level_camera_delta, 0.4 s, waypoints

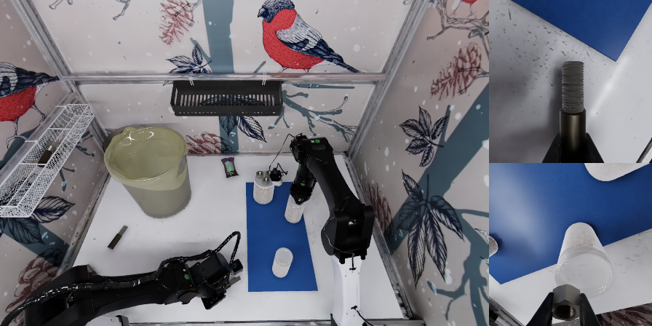R 195 737 491, 0 100 -4, 44 3 90, 26. L -76 862 231, 32 93 18, 50 -1 -86, 21. Camera 894, 0 75 67, 100 0 0

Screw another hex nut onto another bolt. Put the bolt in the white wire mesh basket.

R411430452545459516474 L465398564524536486479
